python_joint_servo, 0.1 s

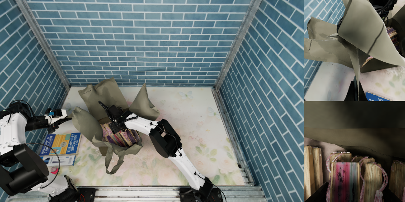R joints 52 141 115 -35 9 12, 385 137 19, 41 28 -87, 59 -81 1, 73. L joints 35 85 75 -78 60 116, 292 330 240, 51 -70 -50, -85 -32 -41, 4. Camera -132 -58 880, 64 -1 -77, -1 -100 1
right.servo_j([0.899, 2.457, 2.002, -0.611, 0.153, 0.216])
right.gripper.move(0.073)
left.servo_j([0.619, 1.488, 1.317, -1.358, 1.048, 2.024])
left.gripper.move(0.004)

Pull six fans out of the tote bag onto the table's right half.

right.servo_j([0.898, 2.444, 2.003, -0.570, 0.151, 0.213])
right.gripper.move(0.075)
left.gripper.move(0.003)
